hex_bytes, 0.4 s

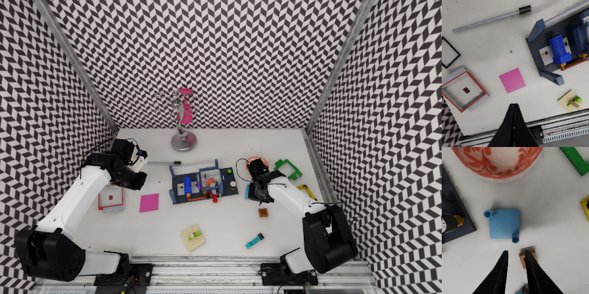R 160 815 388, 4 97 25, 98 1 -20, 28. L -327 713 393, 6 97 24, 97 0 -25, 0. Camera 880, -1 77 63, 100 1 0

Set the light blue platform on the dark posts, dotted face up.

7F58068F8800800800B01800800800800800800FFF
